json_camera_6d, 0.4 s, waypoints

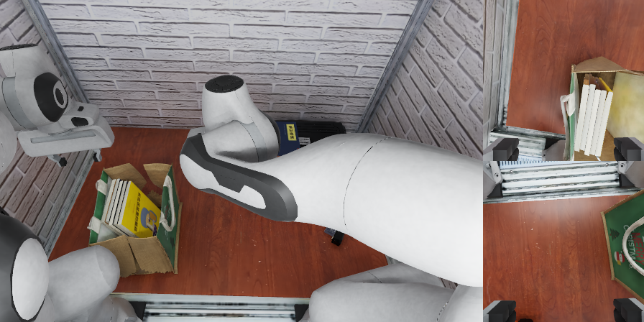R -39 40 697, -3 63 78, -100 -7 2, 74. L -422 -4 705, 3 77 64, 98 -14 12, 74. Camera 891, 3 -63 -78
{"right": {"position": [-0.039, 0.040, 0.697], "rotation": [-0.071, 0.773, -0.630, -0.997, -0.074, 0.021], "gripper": 0.074}, "left": {"position": [-0.422, -0.004, 0.705], "rotation": [-0.179, -0.628, 0.757, 0.983, -0.141, 0.116], "gripper": 0.074}}

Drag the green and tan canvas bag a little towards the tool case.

{"right": {"position": [-0.041, 0.038, 0.697], "rotation": [-0.073, 0.771, -0.633, -0.997, -0.074, 0.025], "gripper": 0.076}, "left": {"position": [-0.422, -0.004, 0.705], "rotation": [-0.173, -0.637, 0.752, 0.985, -0.134, 0.113], "gripper": 0.075}}
